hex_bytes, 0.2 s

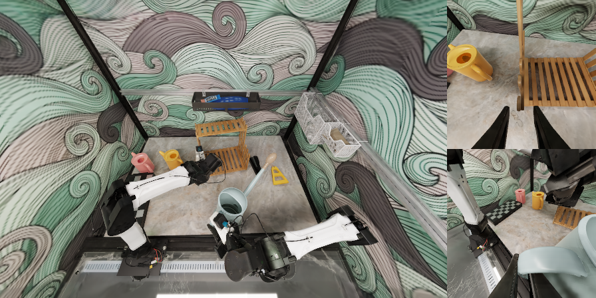R -42 566 110, -72 37 58, 66 12 74, 12. L -119 629 421, -18 64 75, 98 2 21, 39. Camera 795, 0 76 65, 100 0 0

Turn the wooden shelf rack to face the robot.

800800800800800800FFF80080E9487FC7F87FEA32
